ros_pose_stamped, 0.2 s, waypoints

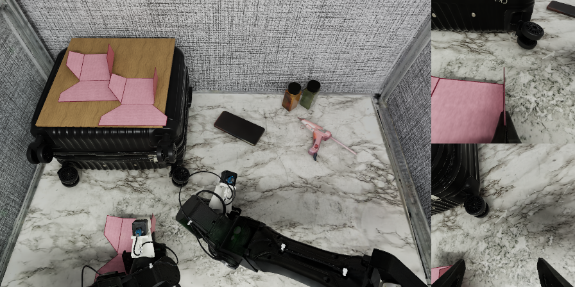R 281 23 121, 66 20 -72, -13 -92 -37, 80. L 216 170 61, 85 3 -53, 5 -100 3, 0. Camera 2 -10 862, 53 2 -85, 2 -100 -1
right_pose: {position: {x: 0.2810, y: 0.0234, z: 0.1208}, orientation: {x: -0.919, y: 0.126, z: -0.339, w: 0.157}}
right_gripper: {position: 0.0797}
left_pose: {position: {x: 0.2161, y: 0.1704, z: 0.0615}, orientation: {x: -0.874, y: -0.029, z: -0.485, w: 0.000}}
left_gripper: {position: 0.0004}

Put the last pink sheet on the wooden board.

right_pose: {position: {x: 0.2810, y: 0.0234, z: 0.1209}, orientation: {x: -0.919, y: 0.126, z: -0.339, w: 0.157}}
right_gripper: {position: 0.0805}
left_pose: {position: {x: 0.2244, y: 0.1751, z: 0.0857}, orientation: {x: -0.874, y: -0.029, z: -0.485, w: -0.007}}
left_gripper: {position: 0.0000}
